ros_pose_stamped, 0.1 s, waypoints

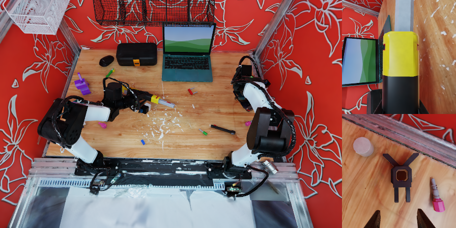R 323 -405 101, 22 -46 -86, -91 -42 -1, 44. L 349 102 86, 55 -74 -39, -46 13 -88, 33. Camera -154 -33 869, 46 0 -89, 2 -100 1
right_pose: {position: {x: 0.3227, y: -0.4054, z: 0.1008}, orientation: {x: 0.812, y: -0.520, z: 0.226, w: 0.141}}
right_gripper: {position: 0.0436}
left_pose: {position: {x: 0.3494, y: 0.1016, z: 0.0856}, orientation: {x: -0.374, y: 0.747, z: -0.542, w: 0.093}}
left_gripper: {position: 0.0330}

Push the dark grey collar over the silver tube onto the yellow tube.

right_pose: {position: {x: 0.3249, y: -0.4154, z: 0.0648}, orientation: {x: 0.820, y: -0.511, z: 0.214, w: 0.142}}
right_gripper: {position: 0.0438}
left_pose: {position: {x: 0.3501, y: 0.1014, z: 0.0863}, orientation: {x: -0.369, y: 0.748, z: -0.544, w: 0.095}}
left_gripper: {position: 0.0207}
